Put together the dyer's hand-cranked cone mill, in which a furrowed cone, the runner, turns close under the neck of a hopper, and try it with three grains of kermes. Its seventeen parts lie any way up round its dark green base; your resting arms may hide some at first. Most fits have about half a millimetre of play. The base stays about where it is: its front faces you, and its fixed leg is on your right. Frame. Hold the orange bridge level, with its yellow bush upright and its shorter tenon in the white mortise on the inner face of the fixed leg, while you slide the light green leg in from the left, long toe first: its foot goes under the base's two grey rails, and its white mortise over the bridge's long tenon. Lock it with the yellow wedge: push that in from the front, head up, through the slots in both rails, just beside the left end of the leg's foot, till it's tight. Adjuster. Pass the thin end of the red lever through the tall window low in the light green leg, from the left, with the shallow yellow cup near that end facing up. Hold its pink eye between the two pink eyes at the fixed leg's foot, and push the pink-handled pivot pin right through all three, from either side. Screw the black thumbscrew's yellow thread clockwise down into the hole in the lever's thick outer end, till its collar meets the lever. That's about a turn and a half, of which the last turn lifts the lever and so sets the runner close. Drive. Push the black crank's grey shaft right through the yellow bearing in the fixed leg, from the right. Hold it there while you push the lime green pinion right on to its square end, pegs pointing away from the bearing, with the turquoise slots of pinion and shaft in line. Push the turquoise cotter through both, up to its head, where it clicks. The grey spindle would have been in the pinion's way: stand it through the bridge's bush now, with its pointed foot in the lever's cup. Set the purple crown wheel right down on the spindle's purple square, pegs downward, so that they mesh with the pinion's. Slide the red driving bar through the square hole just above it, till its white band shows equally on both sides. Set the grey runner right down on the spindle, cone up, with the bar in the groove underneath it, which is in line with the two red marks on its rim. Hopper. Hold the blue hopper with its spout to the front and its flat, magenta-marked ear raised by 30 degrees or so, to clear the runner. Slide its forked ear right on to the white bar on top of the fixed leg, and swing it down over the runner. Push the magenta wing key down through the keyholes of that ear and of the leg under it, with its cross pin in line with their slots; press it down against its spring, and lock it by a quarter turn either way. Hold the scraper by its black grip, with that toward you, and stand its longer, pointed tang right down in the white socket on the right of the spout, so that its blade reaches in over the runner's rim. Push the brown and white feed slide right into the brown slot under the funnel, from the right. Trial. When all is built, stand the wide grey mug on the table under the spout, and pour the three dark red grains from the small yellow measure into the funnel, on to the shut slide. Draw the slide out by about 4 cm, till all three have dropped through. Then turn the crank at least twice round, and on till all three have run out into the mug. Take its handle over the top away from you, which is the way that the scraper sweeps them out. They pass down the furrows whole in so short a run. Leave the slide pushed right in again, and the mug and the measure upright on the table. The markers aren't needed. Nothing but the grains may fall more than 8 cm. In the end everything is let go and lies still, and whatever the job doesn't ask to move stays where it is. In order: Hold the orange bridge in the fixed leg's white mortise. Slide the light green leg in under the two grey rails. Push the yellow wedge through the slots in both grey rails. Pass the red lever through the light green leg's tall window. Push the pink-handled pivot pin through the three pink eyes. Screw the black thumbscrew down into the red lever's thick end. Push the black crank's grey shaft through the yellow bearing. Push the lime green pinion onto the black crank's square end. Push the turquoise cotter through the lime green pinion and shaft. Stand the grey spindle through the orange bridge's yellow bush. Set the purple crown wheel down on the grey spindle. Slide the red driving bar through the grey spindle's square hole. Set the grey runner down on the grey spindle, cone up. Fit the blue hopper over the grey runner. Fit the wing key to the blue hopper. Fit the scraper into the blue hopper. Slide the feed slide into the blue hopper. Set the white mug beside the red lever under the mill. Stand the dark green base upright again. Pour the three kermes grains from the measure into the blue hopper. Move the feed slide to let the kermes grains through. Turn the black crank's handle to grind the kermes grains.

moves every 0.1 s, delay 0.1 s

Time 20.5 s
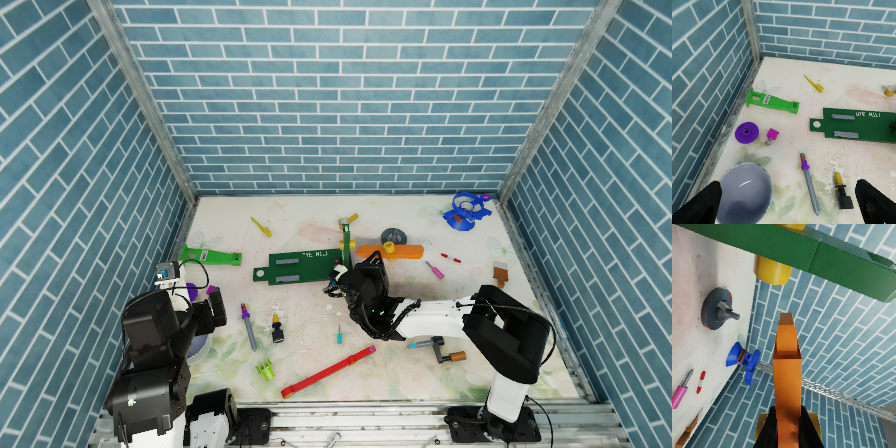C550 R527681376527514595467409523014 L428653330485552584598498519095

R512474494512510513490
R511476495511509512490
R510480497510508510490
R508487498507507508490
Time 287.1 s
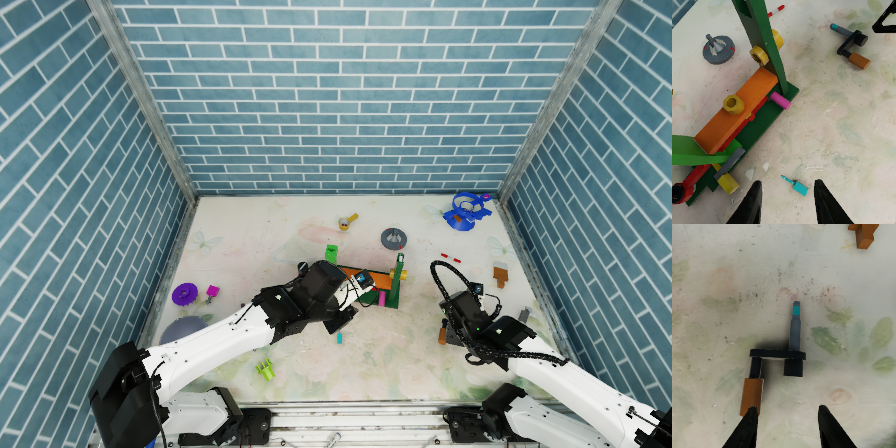C550 R582704334524583551596489474042 L509682338556574539548510413037

R506515497507507497500 L427480506497475499500
R506502501506506498500 L426483499496474499500
R507500500504504497500 L424484495495473499500
R509502497501503496500 L423486493496471499500
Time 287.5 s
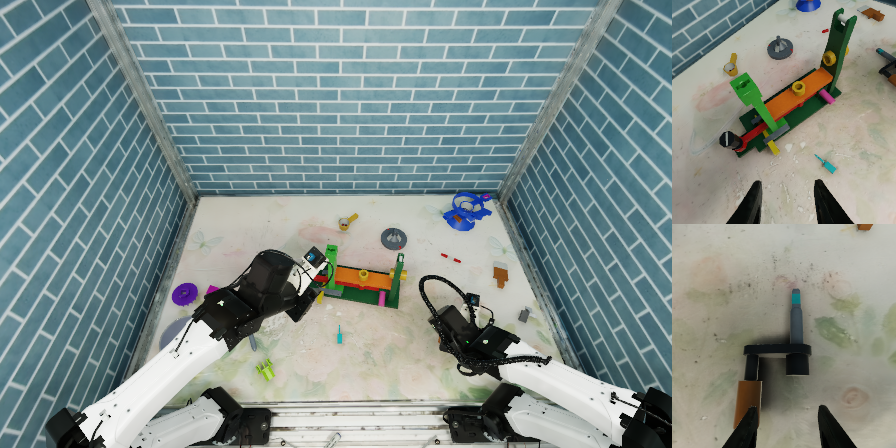C550 R582711333528580553594489468042 L487668343550567556569508428037

R509503496500502495500 L423486493497469497500
R510504495499502495500 L423490491498465496500
R510504494499502495500 L423492490499463495500
R509504494499501496500 L426494484500461495500
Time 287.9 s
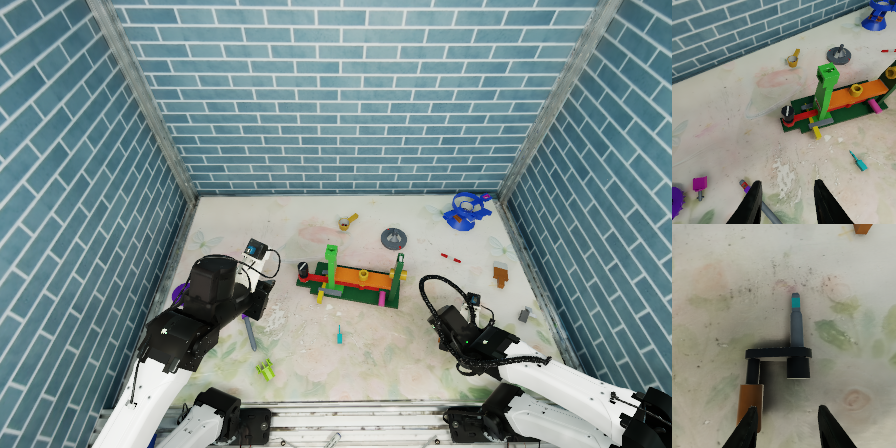C550 R582711333528579555594490466042 L459658342529560574592505460037

R506502495498501496500 L427494480502460495500
R504501496498500497500 L437497476502464495500
R502500498 L445500474502466496500
L463505480500476497500
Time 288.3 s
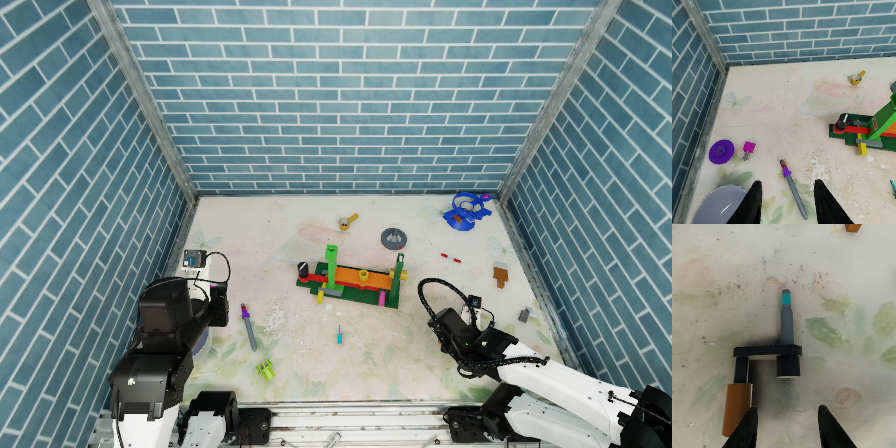C550 R584712332532578554593486466042 L436652335499551586600501501037

L477509487498484497500
L487512495495491498500
L493512499495495498500
L496512501495497498500
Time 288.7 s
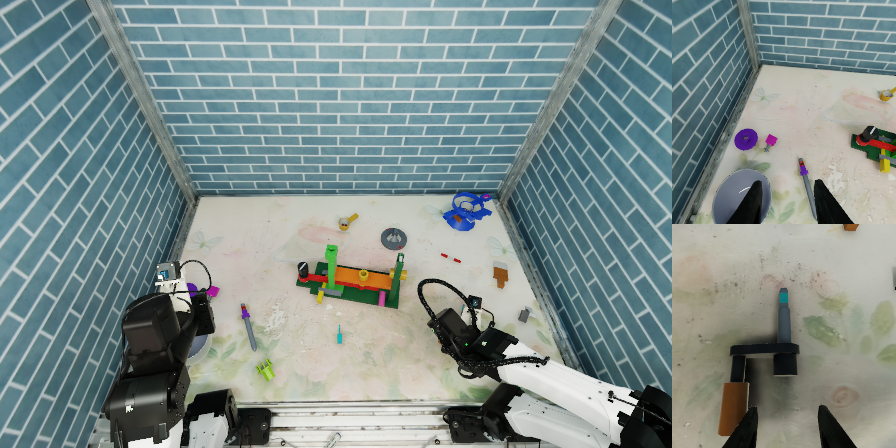C550 R584712332532578553593485466042 L429651330486548586599499517037

R499499501 L497510502496497499500
R499499501 L497510502496498499500
R499499501 L497510502496498499500
L497510502496498499500
